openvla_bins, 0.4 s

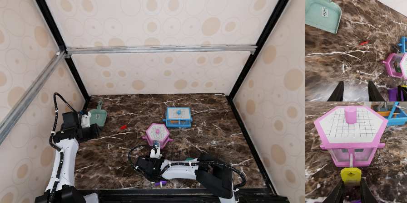R 19 290 879, 9 -25 96, 99 8 -8, 25. L -292 157 818, 23 7 97, 92 -34 -19, 36. Camera 907, -1 -67 -74

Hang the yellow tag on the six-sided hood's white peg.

129 129 129 127 129 128 50 128 128 128 128 128 128 98
